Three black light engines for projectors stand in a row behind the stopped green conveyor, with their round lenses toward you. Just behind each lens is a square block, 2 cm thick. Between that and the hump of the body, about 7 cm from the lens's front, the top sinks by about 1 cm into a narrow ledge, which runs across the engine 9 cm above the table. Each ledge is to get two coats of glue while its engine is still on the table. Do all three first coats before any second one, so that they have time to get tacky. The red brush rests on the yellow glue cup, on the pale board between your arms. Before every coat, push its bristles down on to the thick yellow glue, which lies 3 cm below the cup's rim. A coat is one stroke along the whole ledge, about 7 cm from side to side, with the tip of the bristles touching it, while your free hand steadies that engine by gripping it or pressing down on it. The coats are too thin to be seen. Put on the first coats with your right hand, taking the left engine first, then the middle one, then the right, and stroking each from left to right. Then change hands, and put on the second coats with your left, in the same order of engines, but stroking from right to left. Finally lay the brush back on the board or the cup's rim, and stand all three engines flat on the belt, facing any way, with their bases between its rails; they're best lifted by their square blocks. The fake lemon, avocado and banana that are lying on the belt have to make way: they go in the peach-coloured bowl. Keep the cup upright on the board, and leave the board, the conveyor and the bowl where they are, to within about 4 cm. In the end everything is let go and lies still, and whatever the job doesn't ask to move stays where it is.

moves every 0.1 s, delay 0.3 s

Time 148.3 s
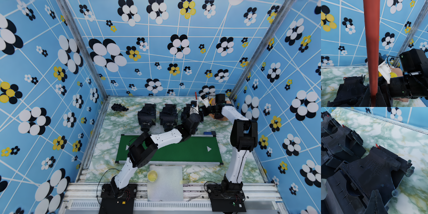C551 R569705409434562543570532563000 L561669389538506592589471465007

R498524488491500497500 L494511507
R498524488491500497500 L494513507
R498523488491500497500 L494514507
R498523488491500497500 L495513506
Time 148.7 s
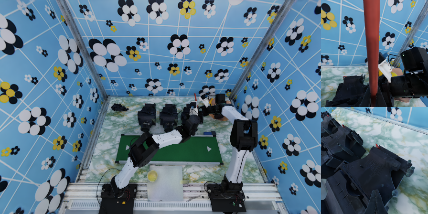C551 R569705409434562543570532563000 L561670389538505592589470465007

R498524488491500497500 L497511504
R498524488491500497500 L499506501
R498524488491500497500
R498524488491500497500
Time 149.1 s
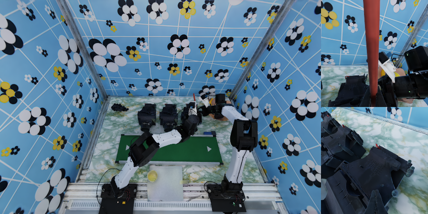C551 R569705409434562543570532564000 L559673391537506593590471467007

R498524488491500497500
R498524488491500497500
R498524488491500497500 L501502500
R498523488491500497500 L503504501
R498524488491500497500 L503505501499500501493
R498523488491500497500 L504508501
R498523488491500497500 L504507502
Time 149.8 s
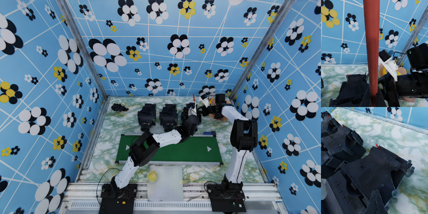C551 R569705409434562543570532564000 L559673391536506593590471467007

R498524488491500497500 L504505502
R498524488491500497500 L505505502
R498523488491500497500 L506508503499501501493
R498523488491500497500 L506509503
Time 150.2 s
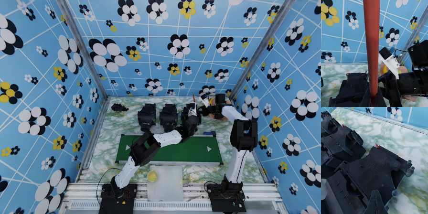C551 R569705409434562543570532564000 L559675392536507593590472467007

R498524488491500498500 L500500500500500500493
R498523488491500498500
R498524488491500497500
R498524488491500497500
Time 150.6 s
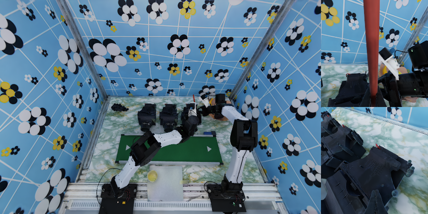C551 R569705409434562543570532564000 L559675392536506593590471467007

R498523488491500497500 L501504501
R498523488491500498500 L501507501
R498523488491500498500 L499507501499500501493
R498524488491500497500 L496507501
R498524488491500497500 L491507500498499503493
R498523488491500498500 L487507500498499503493
R498523488491500498500 L481507501497498505493
R498523488491500498500 L477506501496498506493
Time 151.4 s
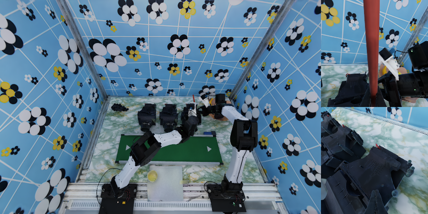C551 R569705409434562543570532564000 L559675392536505593589470467007

R498524488491500498500 L474506502496497508493
R498524488491500497500 L473505502496497509493
R498524488491500497500 L473505502496496509493
R498524488491500498500 L472504503496496509493
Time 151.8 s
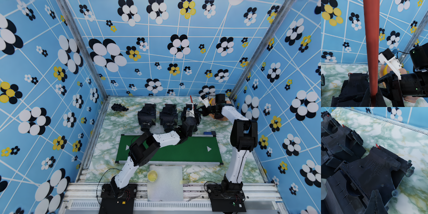C551 R569705409434562543570532564000 L555676391535505593589468468007

R498524488491500498500 L471504503496496509493
R498523488491500498500 L470504503496495509493
R498524488491500498500 L470504502497495509493
R498523488491500498500 L472504502497495509493
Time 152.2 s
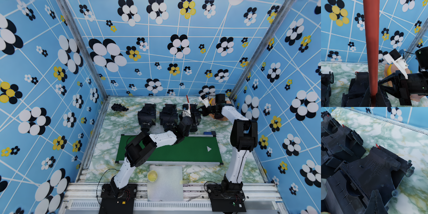C551 R569705409434562543570532564000 L549676391534507594590468470007

R498524488491500498500 L474503502497496509493
R498524488491500498500 L476502502497496509493
R498523488491500498500 L478501502498496508493
R498524488491500498500 L480499502498496507493
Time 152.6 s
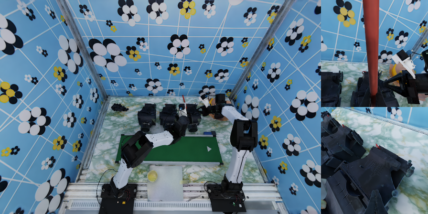C551 R569705409434562543570532564000 L543676391532508595591469472007

R498524488491500498500 L484491501498497507493
R498524488491500497500 L487481501498497506493
R498516489492500499500 L490461500499498505493
R498509490494500500500 L493440499
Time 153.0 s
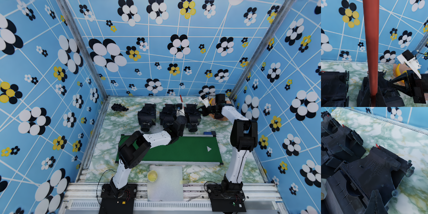C551 R569705409434562543570532564000 L539676392529510595592471475007

R498500491496500502500 L492435482497503504493
R499491493497500504500 L487442464492507507493
R499482494499500505500 L483474441484513513493
R499472496501500507500 L485502428478517517493
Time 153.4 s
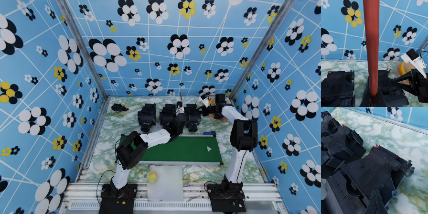C551 R569705409434562543570532564000 L538669392528515595594476476007

R499464497503500508500 L488529418473521521493
R498455499506500509500 L488545415470522523493
R495450492506505505514 L484549415468521524493
R493446484507510501514 L481546413469521523493
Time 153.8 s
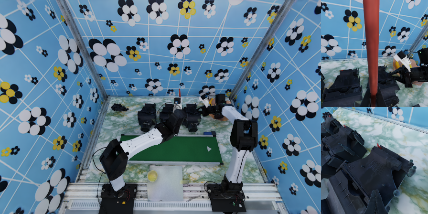C551 R568705409432561541569535563000 L532660375536530588593482468007

R489448470504519493536 L478542412469521523493
R486453465503526485526 L476541410469520523493
R483462461500531480539 L474541410469520523493
R487470461499535478526 L472539410469519523493
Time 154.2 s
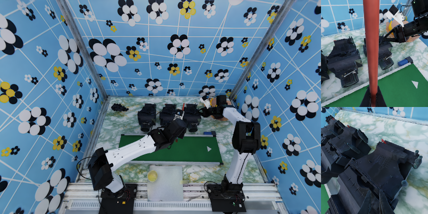C551 R568701401435563543574538555025 L528672351542560568588491453007

R496479465497538478535 L470535410469519522494
R503486465495539478522 L469532411470518522494
R509498480494534481518 L468531412470517522494
R513508492494529484508 L468531414471517522494
